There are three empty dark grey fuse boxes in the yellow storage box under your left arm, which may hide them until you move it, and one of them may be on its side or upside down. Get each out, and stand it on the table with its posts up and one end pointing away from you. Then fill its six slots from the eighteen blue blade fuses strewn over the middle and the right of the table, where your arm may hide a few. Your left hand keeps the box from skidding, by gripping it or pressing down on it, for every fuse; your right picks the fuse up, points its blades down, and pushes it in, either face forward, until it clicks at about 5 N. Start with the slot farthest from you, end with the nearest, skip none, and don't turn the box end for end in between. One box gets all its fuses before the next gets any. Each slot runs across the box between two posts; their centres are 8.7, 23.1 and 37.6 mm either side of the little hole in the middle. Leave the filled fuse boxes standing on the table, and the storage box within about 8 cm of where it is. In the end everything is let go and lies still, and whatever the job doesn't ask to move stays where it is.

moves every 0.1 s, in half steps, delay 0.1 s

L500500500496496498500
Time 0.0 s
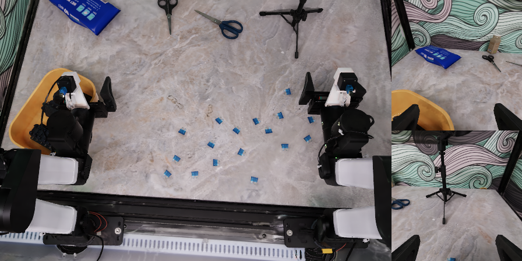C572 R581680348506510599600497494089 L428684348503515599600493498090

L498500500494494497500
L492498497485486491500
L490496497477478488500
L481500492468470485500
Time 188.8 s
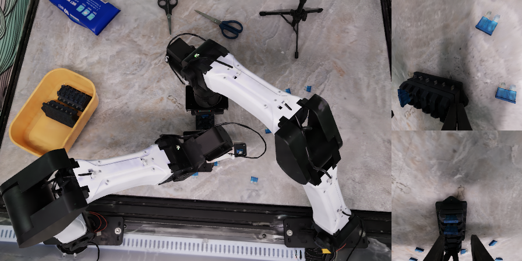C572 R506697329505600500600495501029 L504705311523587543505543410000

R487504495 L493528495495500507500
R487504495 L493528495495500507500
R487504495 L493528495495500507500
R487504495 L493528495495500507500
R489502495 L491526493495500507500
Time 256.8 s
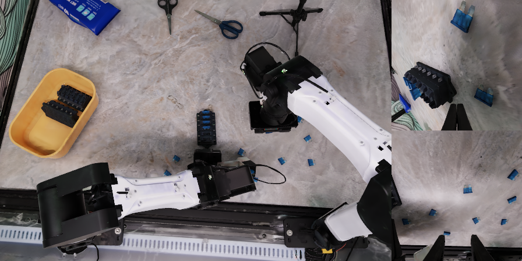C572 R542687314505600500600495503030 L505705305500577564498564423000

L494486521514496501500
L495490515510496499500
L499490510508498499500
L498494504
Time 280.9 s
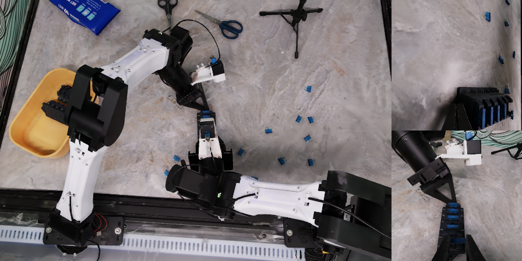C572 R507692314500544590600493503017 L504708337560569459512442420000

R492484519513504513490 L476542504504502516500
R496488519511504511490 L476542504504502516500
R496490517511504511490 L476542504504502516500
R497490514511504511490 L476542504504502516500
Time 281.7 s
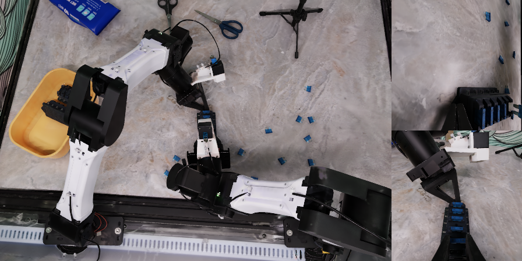C572 R505696316498541591600494505017 L504708337560569459512442420000

R499482510509504509490 L476542504504502516500
R499480508509504509490 L476542504504502516500
R499478508509504509490 L476542504504502516500
R499478508509504509490 L476542504504502516500
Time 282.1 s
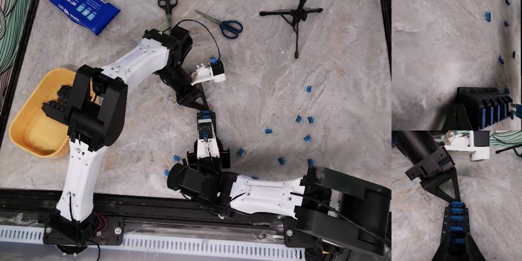C572 R505696316498541591600494505017 L504708337560569459512442420000

R499478508509504509490 L476542504504502516500
R499480508507504507490 L476542504504502516500
R499482506507504505490 L476542504504502516500
R498486504505502506490 L476542504504502516500
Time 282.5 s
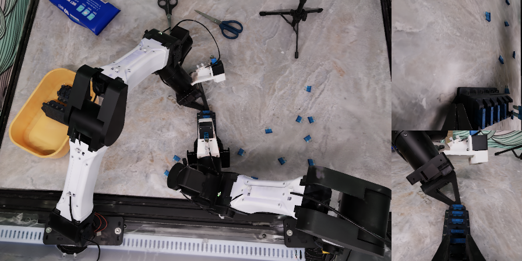C572 R505695317498539592600496503017 L504708337560569459512442420000

R498488502 L476542504504502516500
R498492500 L476542504504502516500
R500494500 L476542504504502516500
R500496498 L476542504504502516500
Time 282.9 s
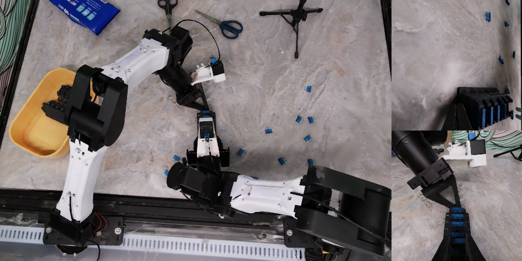C572 R505694317499538593600497503017 L504708337560569459512442420000

R500496498 L476542504504502516500
L476542504504502516500
L476542504504502516500
L476542504504502516500
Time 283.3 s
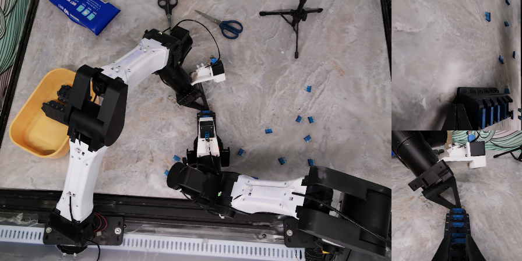C572 R505694317498537593600498503017 L504708337560569459512442420000

L476542504504502516500
L476542504504502516500
R500504500 L476542504504502516500
R500506500 L476542504504502516500
R500510500498500498490 L476542504504502516500
R500514500498500496490 L476542504504502516500
R500518500 L476542504504502516500
R500522500497500494490 L476542504504502516500
R500526500495500492490 L476542504504502516500
R500530500495500492490 L476542504504502516500
R500534500495500490490 L476542504504502516500
R500534500493500493490 L476542504504502516500
R500530500493498493490 L476542504504502516500
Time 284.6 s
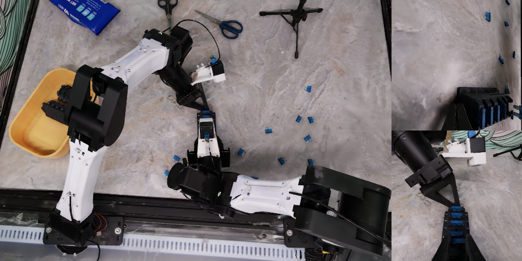C572 R506696317499538592600496503017 L504708337560569459512442420000

R498528500493498495490 L476542504504502516500
R498526500493498495490 L476542504504502516500
R498526500494498497490 L476542504504502516500
R498526500494498497490 L476542504504502516500
R496526498494498497490 L476542504504502516500
R496526498494498497490 L476542504504502516500
R496526498494498497490 L476542504504502516500
R496520500494498497490 L476542504504502516500
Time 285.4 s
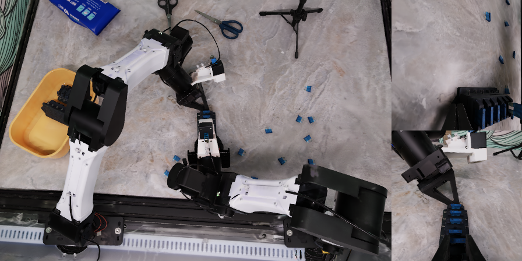C572 R506697317500539592600494503017 L504708337560569459512442420000

R496510500 L476542504504502516500
R496506500 L476542504504502516500
R496506500 L476542504504502516500
L476542504504502516500
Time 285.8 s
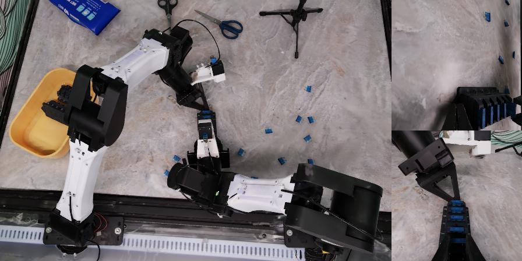C572 R506699317500541591600493504017 L504708337560569459512442420000

L476542504504502516500
L476542504504502516500
R500500500502500502490 L476542504504502516500
R502500502 L476542504504502516500
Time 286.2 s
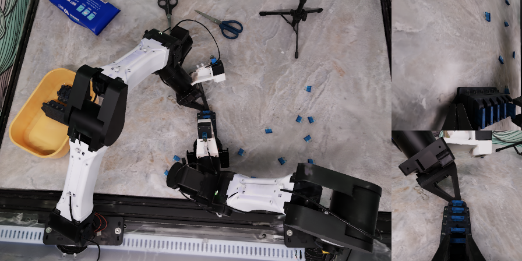C572 R505699317500541591600493503017 L504708337560569459512442420000

R502500502504502502514 L476542504504502516500
R502502504506504501500 L476542504504502516500
R502500504506504503509 L476542504504502516500
R502490504507504505500 L476542504504502516500
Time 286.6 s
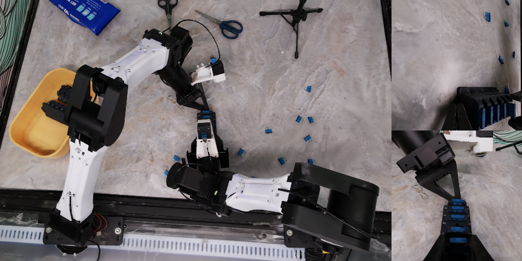C572 R506701317500541591600492503029 L504708337560569459512442420000

R500468504509504507500 L476542504504502516500
R500452504509504509500 L476542504504502516500
R500434504507504507504 L476542504504502516500
R500416504507504507500 L476542504504502516500
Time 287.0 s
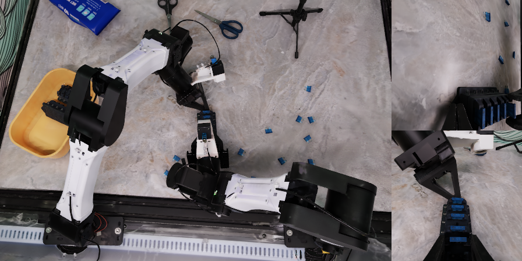C572 R506701317500541591600492503030 L504708337560569459512442420000

R500416504499506508500 L476542504504502516500
R506432501490508505500 L476542504504502516500
R512458499476512504500 L476542504504502516500
R518476496464516506500 L476542504504502516500
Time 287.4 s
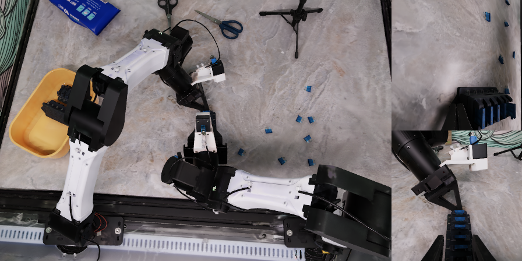C572 R504691318501544590600496501032 L504708337560569459512442420000

R521488492456518506500 L476542504504502516500
R525494487452518507500 L476542504504502516500
R526502483450518507500 L476542504504502516500
R528508481448518507500 L476542504504502516500
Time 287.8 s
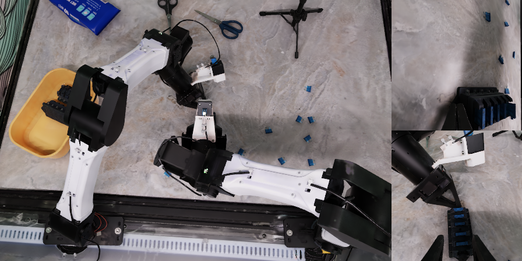C572 R504689319505562578600501493032 L504708337560569459512442420000

R524512482446518507500 L476542504504502516500
R522518480446518505500 L476542504504502516500
R518522480446516505496 L476542504504502516500
R518522478446514505500 L476542504504502516500
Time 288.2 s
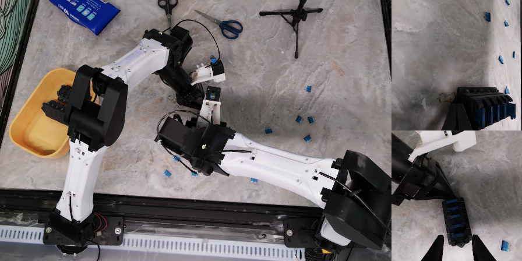C572 R506689318508580559598503482032 L504708337560569459512442420000

R514520479446514505500 L476542504504502516500
R510516479446514507500 L476542504504502516500
R504516480446514507500 L476542504504502516500
R502514480446514507500 L476542504504502516500
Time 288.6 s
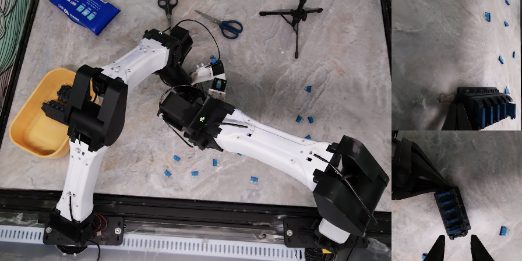C572 R507692318508593536596502472029 L504708337560569459512442420000

R500512480450514507500 L476542504504502516500
R498512480454512507500 L476542504504502516500
R498512480466506503500 L476542504504502516500
R498512482476502500500 L476542504504502516500
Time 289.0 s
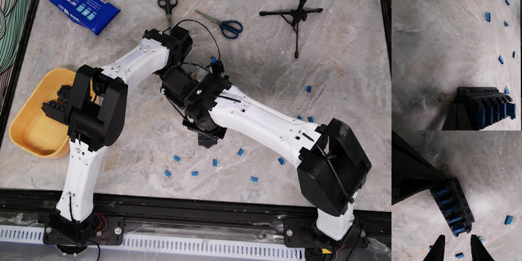C572 R506695318505599513593500463029 L504708337560569459512442420000

R500508484486500499500 L476542504504502516500
R499506490494500499500 L476542504504502516500
R500506496 L476542504504502516500
R500506500 L476542504504502516500
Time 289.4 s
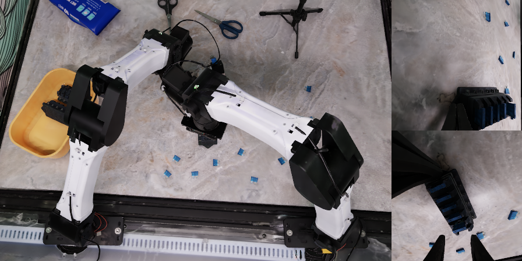C572 R505697316504600505593498462029 L504708337560569459512442420000

R500508500 L476542504504502516500
L476542504504502516500
L476542504504502516500
L476542504504502516500
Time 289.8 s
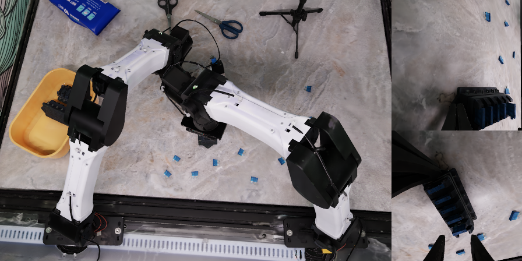C572 R505698316505600504592497462029 L504708337560569459512442420000

L476542504504502516500
L476542504504502516500
L476542504504502516500
L476542504504502516500
L476542504504502516500
L476542504504502516500
L476542504504502516500
L476542504504502516500
L476542504504502516500
L476542504504502516500
L476542504504502516500
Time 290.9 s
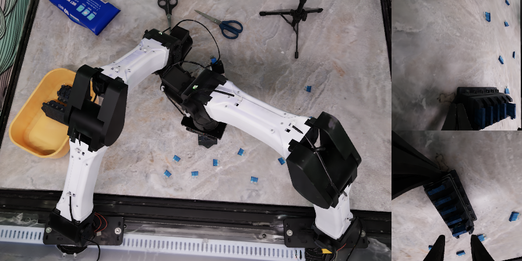C572 R505698317505600505592497462029 L504708337560569459512442420000

R502500500498500500481 L476542504504502516500
R502500498498500500481 L476542504504502516500
R502502498498498498487 L476542504504502516500
R502506496 L476542504504502516500
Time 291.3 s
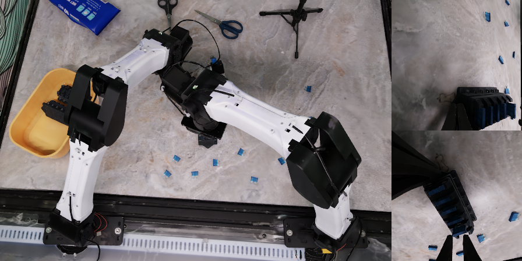C572 R505698317505600505592497462009 L504708337560569459512442420000

R502508496 L476542504504502516500
R502510496496498496500 L476542504504502516500
R504512498 L476542504504502516500
R504512498 L476542504504502516500
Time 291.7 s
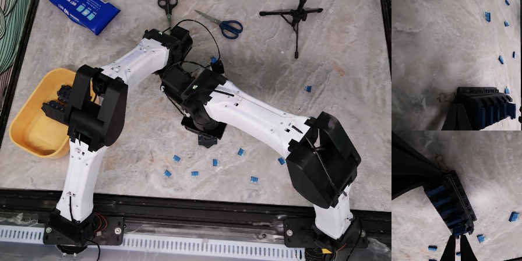C572 R505698317506600504592497462005 L504708337560569459512442420000

R504516496496500496500 L476542504504502516500
R505520491493498495500 L476542504504502516500
R511544485489498491500 L476542504504502516500
R514558481487500489500 L476542504504502516500
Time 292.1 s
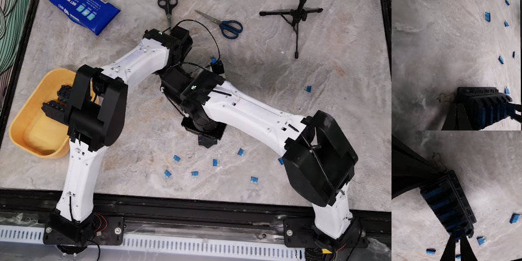C572 R505700316507600504592495462005 L504708337560569459512442420000

R516566478485500487500 L476542504504502516500
R522578476483500486500 L476542504504502516500
R525586471480500484500 L476542504504502516500
R527594467478500482500 L476542504504502516500
R531600465476500480500 L476542504504502516500
R529602465476500480500 L476542504504502516500
R531602465476500480500 L476542504504502516500
R532606463474500478500 L476542504504502516500
R532604461474500480500 L476542504504502516500
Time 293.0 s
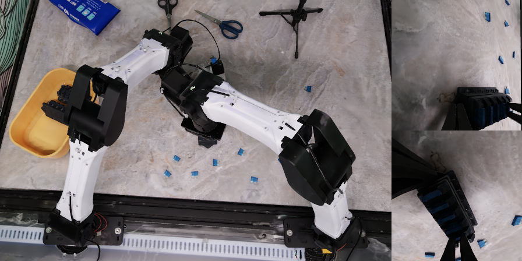C572 R505701316507600503592494462005 L504708337560569459512442420000

R534608458474500478500 L476542504504502516500
R536610456472500479500 L476542504504502516500
R536610458472500479500 L476542504504502516500
R536606458474500478500 L476542504504502516500
R534604458474500478500 L476542504504502516500
R534604458474500480500 L476542504504502516500
R536604458474500480500 L476542504504502516500
R534604458474500480500 L476542504504502516500
R534606458474500478500 L476542504504502516500
R536606458474500478500 L476542504504502516500
R534604458474500478500 L476542504504502516500
R531590465476500482500 L476542504504502516500
R525578469481500486500 L476542504504502516500
R511542485489500495500 L476542504504502516500
R498510496498500502500 L476542504504502516500
R505480493500498502500 L476542504504502516500
R513450491500496502500 L476542504504502516500
R524440482498486500500 L476542504504502516500
R533432473496476496500 L476542504504502516500
R527436471498460498500 L476542504504502516500
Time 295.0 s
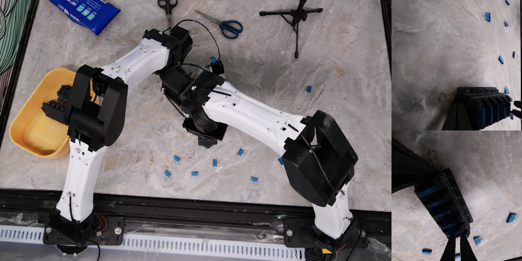C572 R507699315508600502593493464005 L504708337560569459512442420000

R521450472498450500500 L476542504504502516500
R516464474498444500500 L476542504504502516500
R513472473496440500500 L476542504504502516500
R509474471496438500500 L476542504504502516500
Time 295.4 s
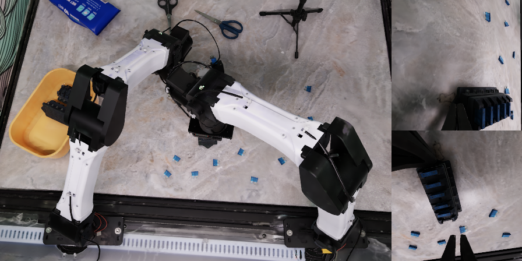C572 R510693313508600503598493484005 L504708337560569459512442420000

R505472469496436502500 L476542504504502516500
R503472470498436502508 L476542504504502516500
R503472470498436504508 L476542504504502516500
R503474470496436504511 L476542504504502516500
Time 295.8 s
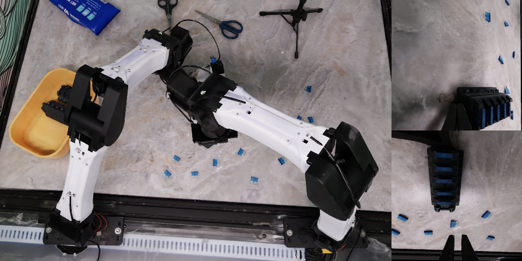C572 R511692310508600503599492513009 L504708337560569459512442420000

R501476472496436504507 L476542504504502516500
R499478472496438504510 L476542504504502516500
R499480470496436504507 L476542504504502516500
R499482470497436506510 L476542504504502516500
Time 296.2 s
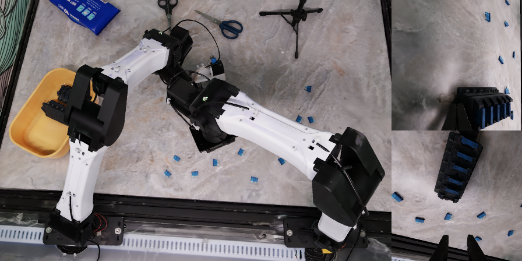C572 R511691307507600503591492541022 L504708337560569459512442420000

R497482470497436506507 L476542504504502516500
R493484473497438508508 L476542504504502516500
R489486475495436509500 L476542504504502516500
R490490477495436509500 L476542504504502516500
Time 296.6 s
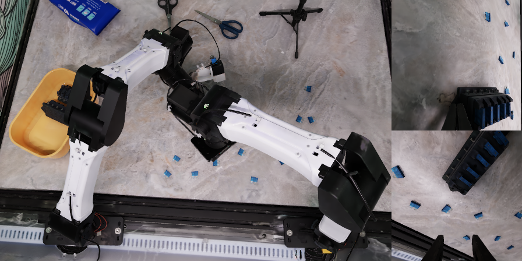C572 R512691304507600503575492566033 L504708337560569459512442420000

R490490479495436511500 L476542504504502516500
R490494477495436511500 L476542504504502516500
R488494479495436511500 L476542504504502516500
R486498479495436511500 L476542504504502516500
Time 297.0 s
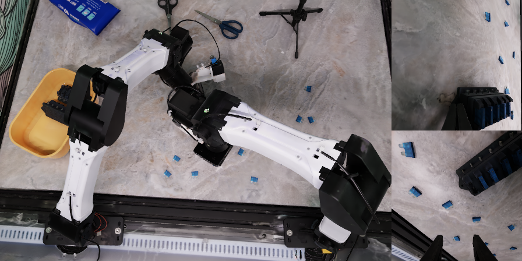C572 R512692302507600502553494585034 L504708337560569459512442420000

R486500481495436513500 L476542504504502516500
R486504483495436513500 L476542504504502516500
R486506485495438513500 L476542504504502516500
R485508487495446513500 L476542504504502516500
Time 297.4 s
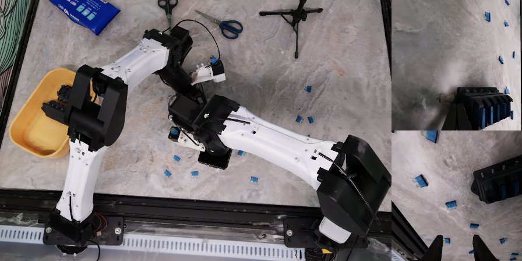C572 R512695300506600501526497596034 L504708337560569459512442420000

R483512488497454512500 L476542504504502516500
R483518490497468512500 L476542504504502516500
R485522489497478510500 L476542504504502516500
R485524491497488510500 L476542504504502516500
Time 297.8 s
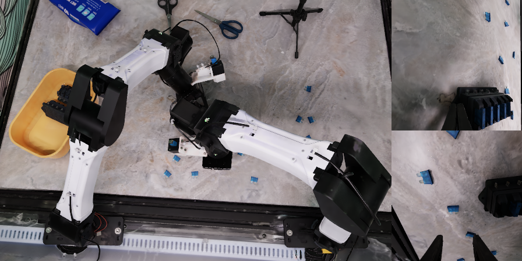C572 R512699300505600502507498600034 L504708337560569459512442420000

R485524491497492510500 L476542504504502516500
R485522491497494508500 L476542504504502516500
R485520491495496509500 L476542504504502516500
R485520491495496507500 L476542504504502516500
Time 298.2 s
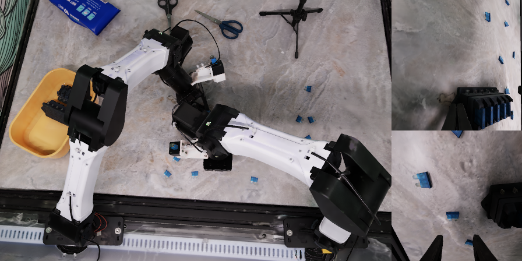C572 R512702300503600503505497600034 L504708337560569459512442420000

R489522489495496507500 L476542504504502516500
R491522487492496505500 L476542504504502516500
R491518487492496505500 L476542504504502516500
R489516487494496505500 L476542504504502516500
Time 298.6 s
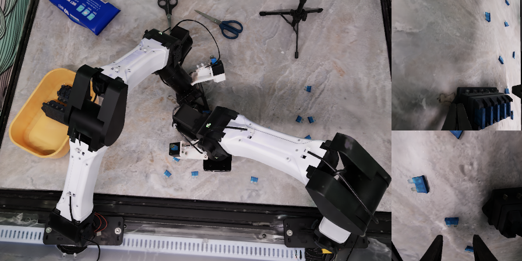C572 R512705300503600503504497600034 L504708337560569459512442420000

R491512487494496505500 L476542504504502516500
R493510487492496505500 L476542504504502516500
R491508487492496505500 L476542504504502516500
R493506487492498505500 L476542504504502516500
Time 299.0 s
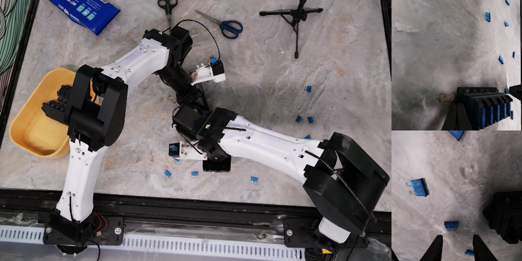C572 R511706301502600503504496600034 L504708337560569459512442420000

R493506487492498503500 L476542504504502516500
R495506486492498503500 L476542504504502516500
R495506488494498503500 L476542504504502516500
R495502492 L476542504504502516500
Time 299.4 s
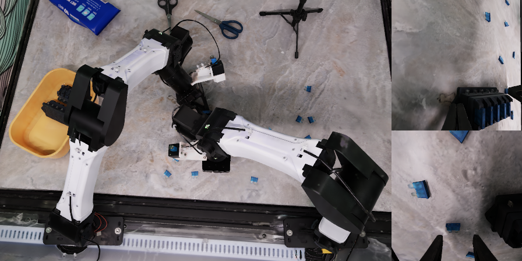C572 R511706300501600502504498600034 L504708337560569459512442420000

R497500494 L476542504504502516500
L476542504504502516500
L476542504504502516500
L476542504504502516500
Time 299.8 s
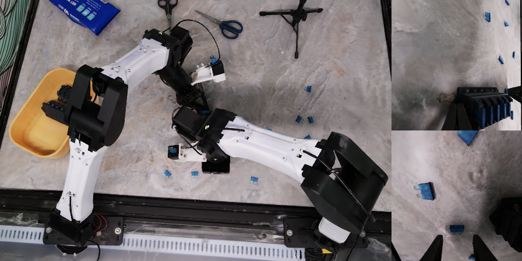C572 R511707299501600500503500600034 L504708337560569459512442420000

L476542504504502516500
R500502500 L476542504504502516500
R500504500 L476542504504502516500
R500508500 L476542504504502516500
R498512500 L476542504504502516500
R498516500 L476542504504502516500
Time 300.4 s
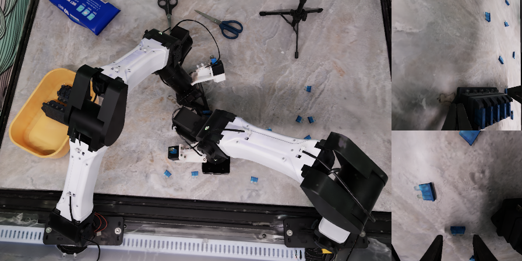C572 R511707299500600500503500600034 L504708337560569459512442420000

R498518500 L476542504504502516500
R500514502 L476542504504502516500
R498508502 L476542504504502516500
R498504502 L476542504504502516500
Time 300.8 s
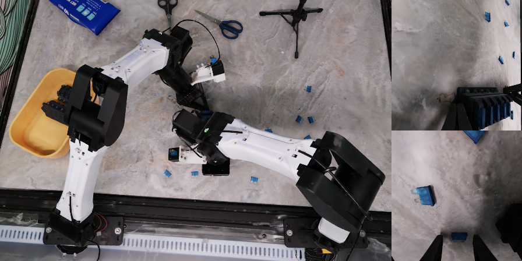C572 R510710298501600500502500600034 L504708337560569459512442420000

R498504502 L476542504504502516500
L476542504504502516500
L476542504504502516500
L476542504504502516500
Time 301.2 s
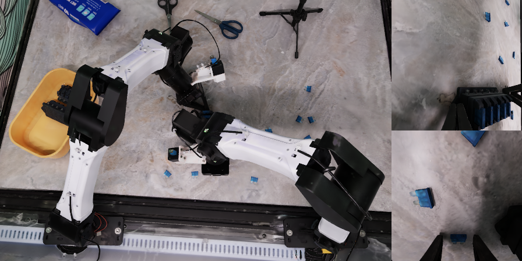C572 R510710298500600500502500600034 L504708337560569459512442420000

L476542504504502516500
L476542504504502516500
L476542504504502516500
R502500502500500500475 L476542504504502516500
R502500502500500500475 L476542504504502516500
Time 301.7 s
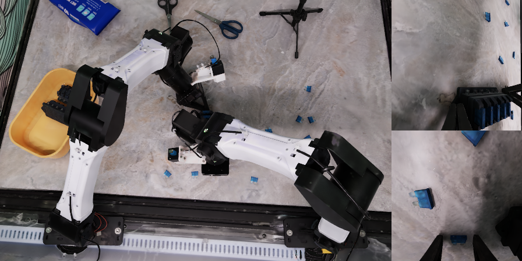C572 R510710298500600500502500600029 L504708337560569459512442420000

R502500502500500500487 L476542504504502516500
R502498502500500500494 L476542504504502516500
R500498502500500500494 L476542504504502516500
R502498502500500500493 L476542504504502516500
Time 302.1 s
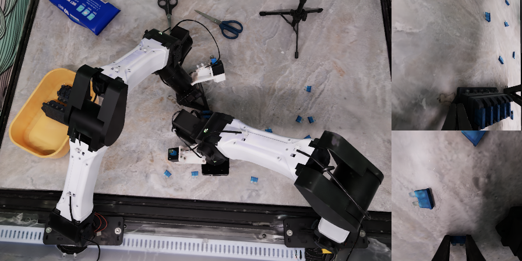C572 R510710298500600500502500600017 L504708337560569459512442420000

R502490500 L476542504504502516500
R502480500500504500504 L476542504504502516500
R507458491500512500500 L476542504504502516500
R513436487500518500490 L476542504504502516500
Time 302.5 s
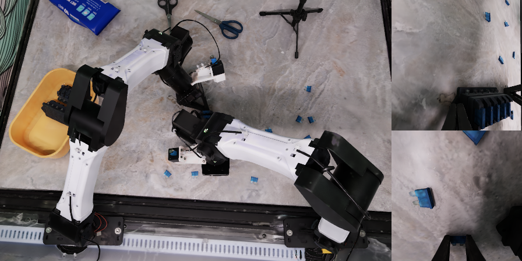C572 R511710298501600500503500600017 L504708337560569459512442420000

R520438478502528502490 L476542504504502516500
R523446472505534506504 L476542504504502516500
R525486469504534504500 L476542504504502516500
R525522471500532500500 L476542504504502516500
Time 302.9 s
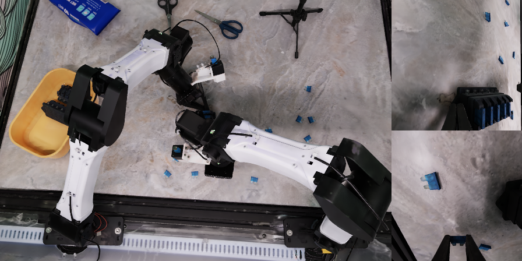C572 R514704295501600500515500599017 L504708337560569459512442420000

R513526485502524502490 L476542504504502516500
R496518498505516506490 L476542504504502516500
R486512505505510508504 L476542504504502516500
R484506506505506508500 L476542504504502516500
